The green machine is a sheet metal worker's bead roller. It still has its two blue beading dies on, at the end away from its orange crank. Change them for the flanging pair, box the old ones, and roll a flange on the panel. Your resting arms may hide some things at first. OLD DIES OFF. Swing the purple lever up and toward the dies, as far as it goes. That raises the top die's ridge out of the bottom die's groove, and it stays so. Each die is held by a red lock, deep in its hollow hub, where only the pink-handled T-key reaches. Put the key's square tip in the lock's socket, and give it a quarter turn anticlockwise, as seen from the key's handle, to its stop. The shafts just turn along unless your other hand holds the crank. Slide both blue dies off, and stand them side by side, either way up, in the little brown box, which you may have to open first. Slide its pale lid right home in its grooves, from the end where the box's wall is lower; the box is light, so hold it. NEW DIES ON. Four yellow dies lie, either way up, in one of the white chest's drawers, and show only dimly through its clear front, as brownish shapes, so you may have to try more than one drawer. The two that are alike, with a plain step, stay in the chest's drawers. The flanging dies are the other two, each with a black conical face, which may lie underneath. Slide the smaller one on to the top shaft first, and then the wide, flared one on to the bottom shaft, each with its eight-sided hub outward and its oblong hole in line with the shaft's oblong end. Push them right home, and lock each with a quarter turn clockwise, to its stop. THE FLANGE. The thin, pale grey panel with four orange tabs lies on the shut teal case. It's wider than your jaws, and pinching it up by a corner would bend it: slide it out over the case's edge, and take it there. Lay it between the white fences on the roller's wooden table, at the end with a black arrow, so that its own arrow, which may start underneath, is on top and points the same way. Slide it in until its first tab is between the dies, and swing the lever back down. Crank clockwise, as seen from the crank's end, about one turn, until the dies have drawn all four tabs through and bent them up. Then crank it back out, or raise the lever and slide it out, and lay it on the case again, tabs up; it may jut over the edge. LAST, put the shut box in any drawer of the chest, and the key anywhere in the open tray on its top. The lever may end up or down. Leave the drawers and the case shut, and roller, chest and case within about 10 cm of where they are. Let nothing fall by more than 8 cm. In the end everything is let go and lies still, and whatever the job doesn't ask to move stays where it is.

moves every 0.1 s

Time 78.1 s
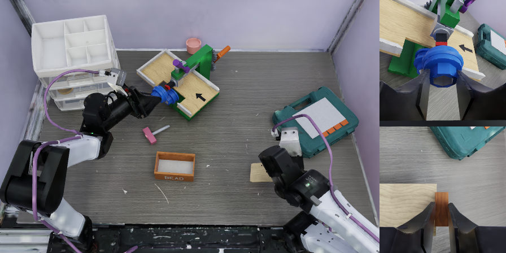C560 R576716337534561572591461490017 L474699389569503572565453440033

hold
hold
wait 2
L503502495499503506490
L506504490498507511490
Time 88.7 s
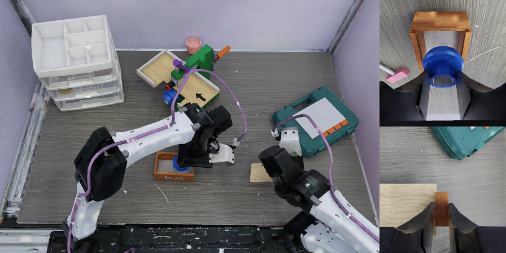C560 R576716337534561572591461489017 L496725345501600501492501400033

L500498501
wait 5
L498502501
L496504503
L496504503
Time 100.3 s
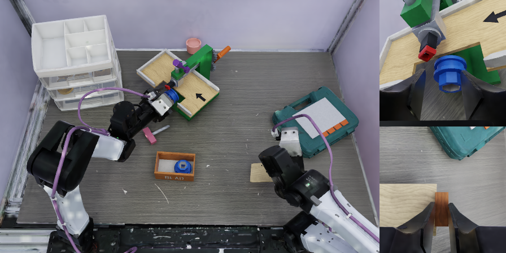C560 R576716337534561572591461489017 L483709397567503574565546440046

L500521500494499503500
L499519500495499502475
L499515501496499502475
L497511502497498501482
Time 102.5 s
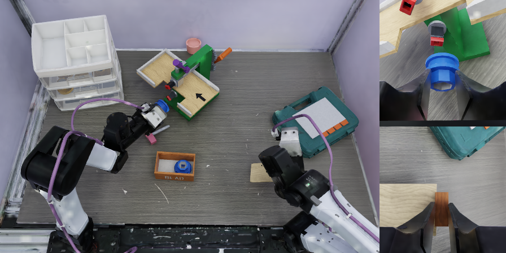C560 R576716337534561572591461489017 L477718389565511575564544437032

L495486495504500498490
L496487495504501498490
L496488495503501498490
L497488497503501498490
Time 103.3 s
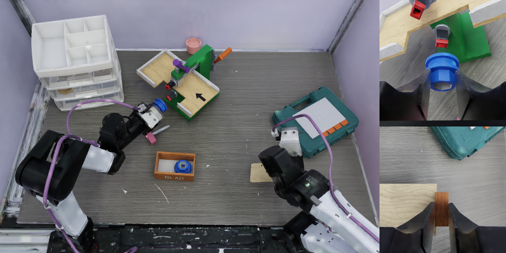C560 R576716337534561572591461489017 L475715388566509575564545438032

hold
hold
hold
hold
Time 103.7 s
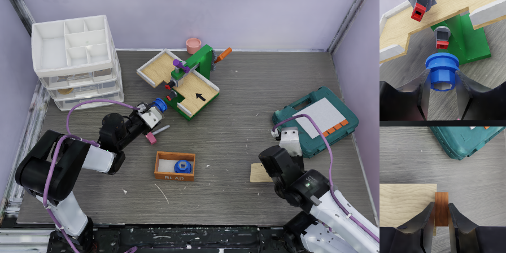C560 R576716337534561572591461489017 L475714388566508575564545438032

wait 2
L502502494496501505490
L504502488493502511490
L506502482488504517490
L508504479486505522490
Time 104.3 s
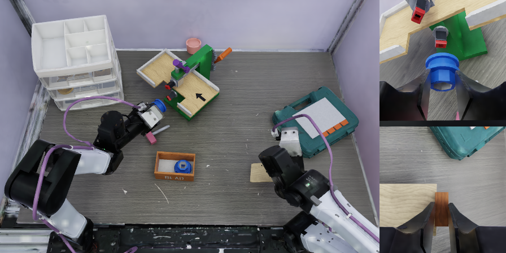C560 R576716337534561572591461489017 L475711385567514573561546435032

L510511477483506525490
L509519475480505527490
L505525472478505529490
L503525471478505530490
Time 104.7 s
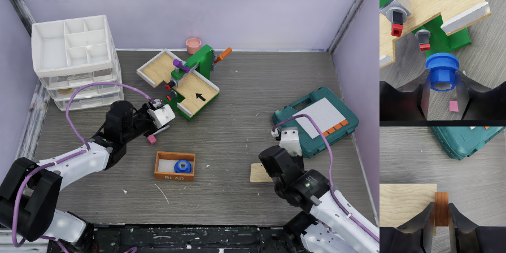C560 R576716337534561572591461489017 L480710379566536565547547426032

L501521470479505530490
L500518468480505530490
L498516467480506530490
L497515466481506530490
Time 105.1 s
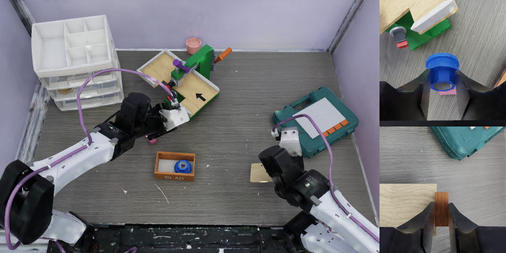C560 R576716337534561572591461489017 L483710373559559555533544416031

L496516466480506530490
L496519465479506531490
L494520464479506532490
L493518463480506532490
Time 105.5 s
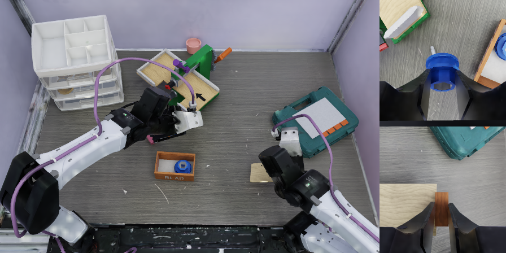C560 R576716337534561572591461489017 L486711366547578541520536409031

L491515463480507532490
L491513463480507532490
L490511463480507531490
L488509461480507532490
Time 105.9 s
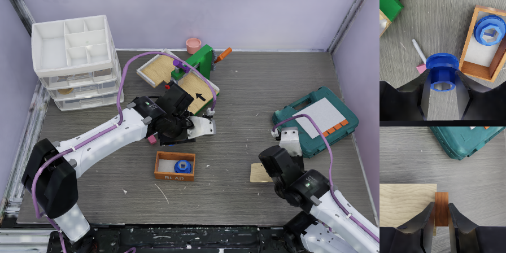C560 R576716337534561572591461489017 L489713359530592526507525403031

L487508459480507532490
L486506459480507532490
L484512463482505529490
L482517467484504526490
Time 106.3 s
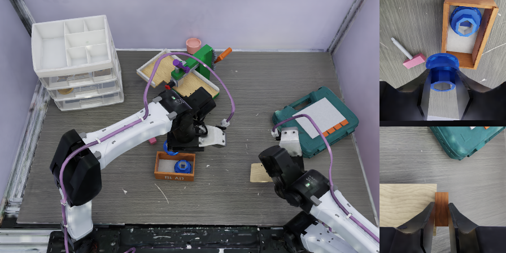C560 R576716337534561572591461489017 L492715352512599511497511401031

L480517473487503522490
L482515479491502517490
L486511485494502512490
L488509488496502509490
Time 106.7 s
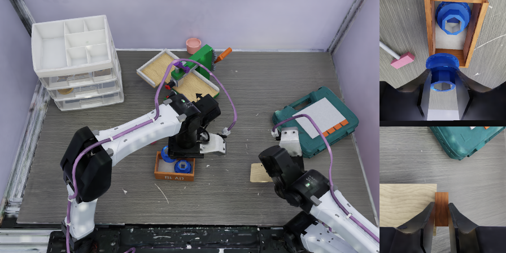C560 R576716337534561572591461489017 L490719349503600505496505400031

L488512489496502509490
L488514488496502509490
L489514489496502509490
L490514490496502508490
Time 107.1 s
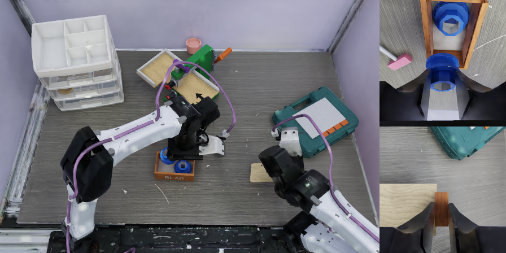C560 R576716337534561572591461489017 L489721348502600504496504400031

L490512490496502508490
L490511490496502509490
L490509490496502509490
L490508490496502509490
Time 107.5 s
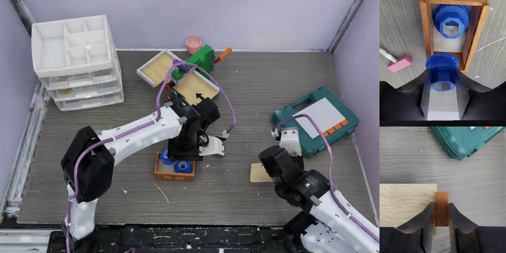C560 R576716337534561572591461489017 L489722348502600504496504400031

L490507490496502509490
L490506490496502509490
L491506491497502508490
L491502492497502506490
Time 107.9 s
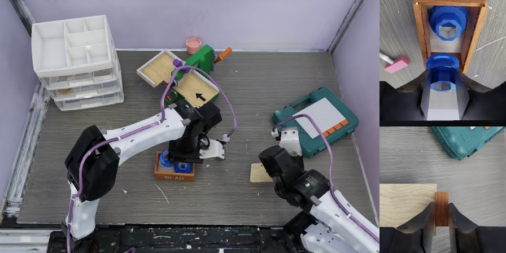C560 R576716337534561572591461489017 L489725347498600503494502400031

L493499494498501504490
L494498497
L497498498
hold
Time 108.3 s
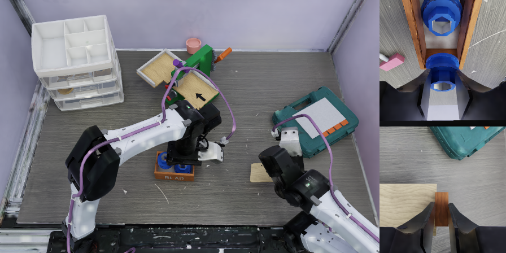C560 R576716337534561572591461489017 L487724346495600501494500400031

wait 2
L501499501
L501499501
L501499502
hold
L501499501
L501499501
L501499501
L502504501
L502509501
L502515502
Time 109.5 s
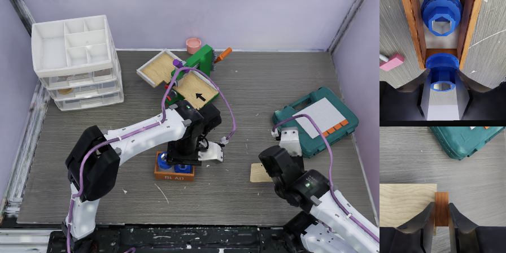C560 R576716337534561572591461489017 L487725346495600501494500400031

L502520501
L501525501
L500527501
L500524501
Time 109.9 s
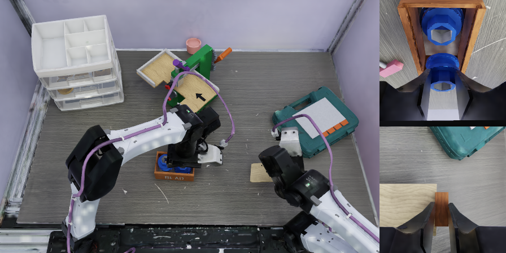C560 R576716337534561572591461489017 L487730346495600501494501400031

L500523502
L500520502
L499519502
L498517501
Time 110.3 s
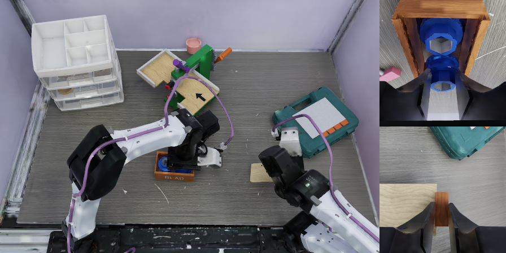C560 R576716337534561572591461489017 L487733346496600501494501400031

L499516501
L499517501
L499518500
L499517500
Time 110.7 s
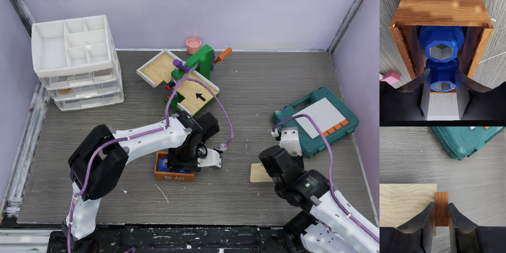C560 R576716337534561572591461489017 L487736346496600502494501400031

L499514500
L499511500
L499509500
L498509500
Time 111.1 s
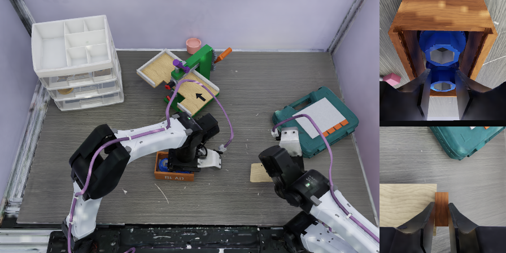C560 R576716337534561572591461489017 L487737346496600502494502400031

L498508500
L499506499
L499502500
hold
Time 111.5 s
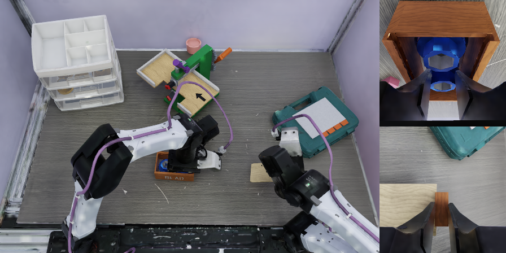C560 R576716337534561572591461489017 L487739346495600501493501400031

hold
R489505503503499504490 L499500500500500499514
R478509506505498507490 L499500500500500499510
R468514508508497511490 L499490500500500500508
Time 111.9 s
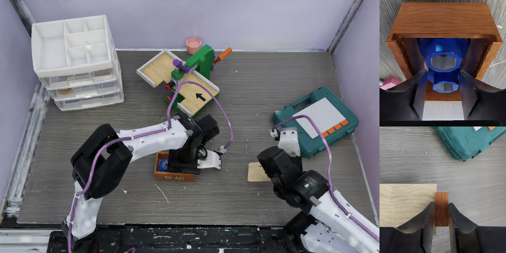C560 R573717338531560574593465490017 L487739346495600502493502400041

R462516509509497514490 L498480497
R463516510510499514490 L498465497499499498500
R464514512511500515490 L499451498499499496500
R472509511510501513490 L501450500500499494500
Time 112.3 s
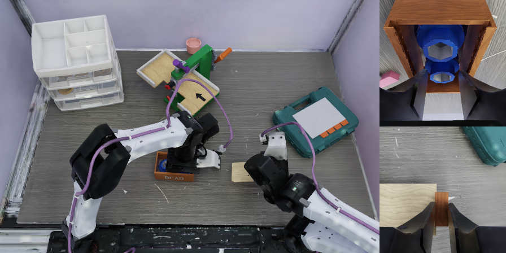C560 R563723340520559578597476493017 L486734346494600501493500400041

R471509511510500513490 L501456501500500486500
R468509511511500514490 L498468499499500480500
R462512511511499515490 L497477498498501475540
R460511512512499516490 L500482499498501471540
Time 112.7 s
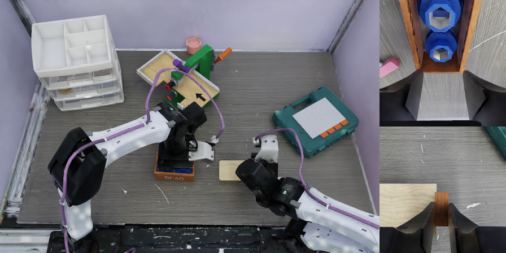C560 R554727342512555582599487495017 L482727345508600499495499400066

R460508512510500514490 L507484501499502468536
R460504511509501512490 L512484503500503466509
R462500509508502509490 L513483503501503466506
R464496508507502508490 L514482504501503465500
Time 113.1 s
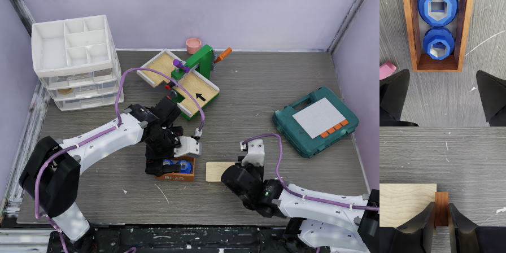C560 R544733343508554584600491497017 L479726345533594496496497400088

R473490509507503508490 L515481504501504465500
R482487508506503507490 L515480505502504464500
R491489506505503506490 L515479504502504464500
R494492504504502503490 L514477503502505464500
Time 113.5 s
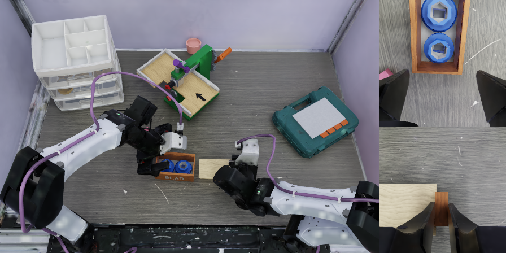C560 R540732344507552585600496495017 L478726345557582496497496400088

R495493503503501503490 L514475504503505464500
R495493503503501502490 L514474504503505463500
R495494503503501502490 L514483503503505466500
R496495502 L514489502504505469500
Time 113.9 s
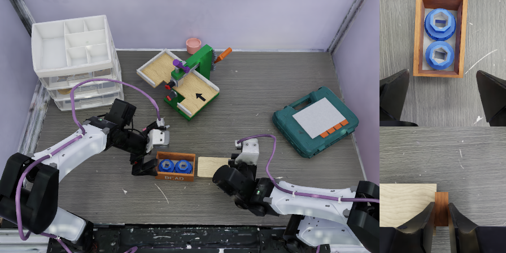C560 R539730345507550586600498494017 L477725346577564495498495400088

R498498501 L514490502505505476500
L514491504505505483500
L514491506505505488500
L511495505504504491500
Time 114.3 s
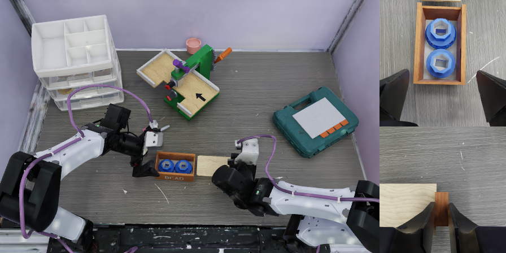C560 R538730345507549587600498493017 L479727346584554495495498400088

L509499502502503492500
L507500501502502493500
L507500502502502494500
L507499502502502494500
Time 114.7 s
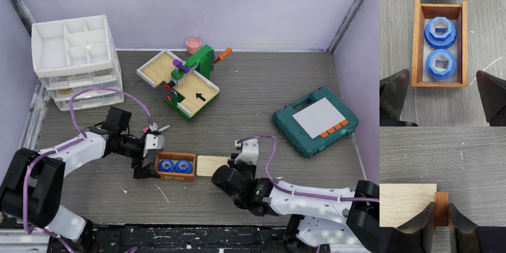C560 R538730345507549587600498493017 L479729346585553495494499400088

L507496503501502494500
L506494502501502494500
L506492502501502494500
L506491501501502495500
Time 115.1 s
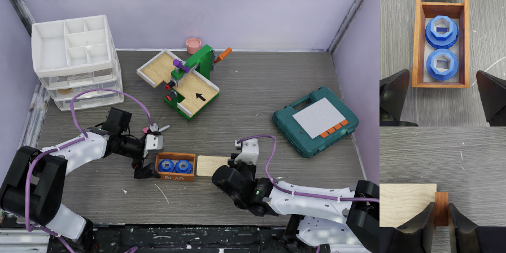C560 R538730345507549587600498493017 L479730346585553495494500400088

L506491500501502495500
L506491500501502495500
L505492501501502495500
L504493501501501496500
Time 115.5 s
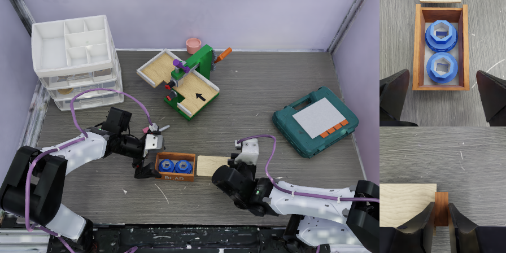C560 R538730345507549587600498493017 L480729346586550494493500400088

L503495501
L501497501
hold
hold
